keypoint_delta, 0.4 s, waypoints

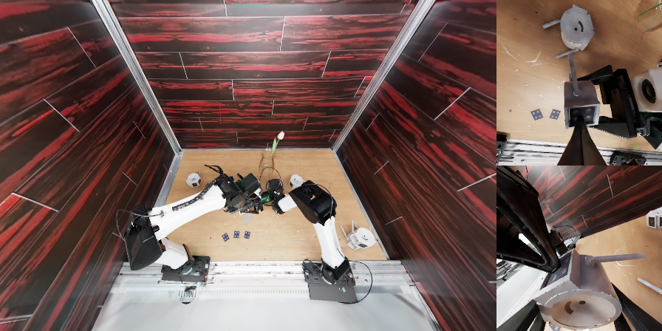R -32 697 306, -93 2 -36, -30 48 82, 72. L -38 646 293, 7 95 29, 92 -18 34, 0. Camera 795, 0 78 63, 100 1 0

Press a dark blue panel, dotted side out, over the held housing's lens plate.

R497488500492519525512473460 L495536508496503494495502494
